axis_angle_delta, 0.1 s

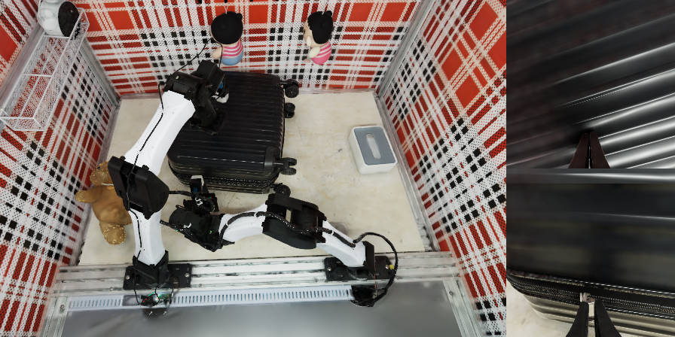R 266 168 100, 99 2 -16, 2 -100 2, 8. L 384 119 231, 25 -11 -96, -44 -90 -1, 0. Camera -166 17 930, 50 -1 -86, -4 -100 -1

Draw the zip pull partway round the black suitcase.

right position: -0.2 0.3 -0.2; rotation: -0.58 0.14 0.81 4.1; gripper: 2.3
left position: -1.5 0.7 -2.5; rotation: 0.42 0.90 0.03 5.3
